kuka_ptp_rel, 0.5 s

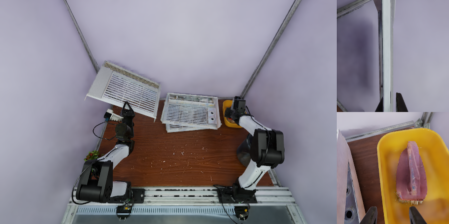R joints -6 105 71 -8 7 7, 499 -376 128, 71 -19 -68, -28 -96 -2, 41. L joints -5 78 33 65 -16 -59, 408 306 326, 94 16 31, -20 -49 85, 11. Camera -112 53 891, 63 2 -78, 0 -100 -2

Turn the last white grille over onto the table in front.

R: PTP_REL {A1 -2.68, A2 3.38, A3 -5.68, A4 14.90, A5 0.19, A6 -1.93}
R: GRIP(40.4)
L: PTP_REL {A1 -9.08, A2 -12.22, A3 -2.59, A4 -5.86, A5 -3.30, A6 24.24}
L: GRIP(0.0)
